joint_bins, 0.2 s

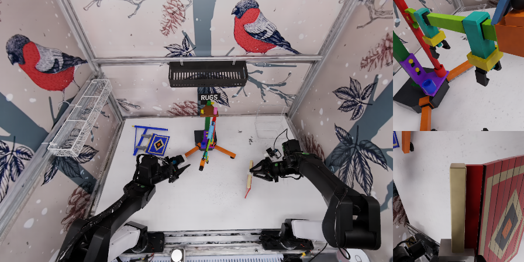R joints -4 75 48 -50 -48 21, 248 -197 140, 20 74 -65, -24 -60 -76, 25. L joints -17 63 22 22 36 30, 279 111 185, 55 -79 -26, -82 -47 -32, 28. Camera -126 65 876, 65 -1 -76, -2 -100 -1

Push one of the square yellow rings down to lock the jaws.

144 128 102 202 116 177 0 128 128 127 130 128 127 81
